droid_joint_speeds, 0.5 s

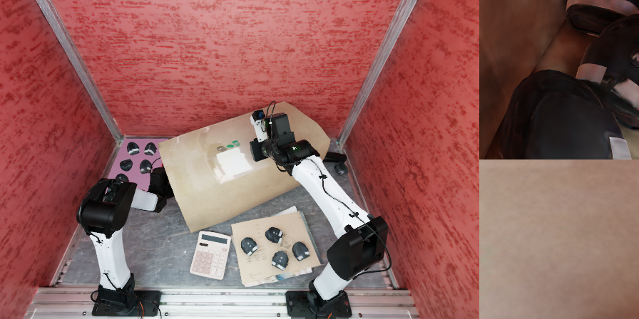R joints 25 94 95 -39 -1 0, 428 -107 295, 71 33 -62, 42 -91 -1, 0. L joints -9 117 49 36 30 15, 450 144 30, 64 -61 -47, -68 -73 3, 36. Camera -122 -45 878, 64 -1 -77, 0 -100 1

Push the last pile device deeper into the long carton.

[0.00, 0.00, 0.00, 0.00, -0.01, 0.01, 1.00, -0.19, 0.21, 0.37, -0.14, -0.08, -0.05, 0.61]
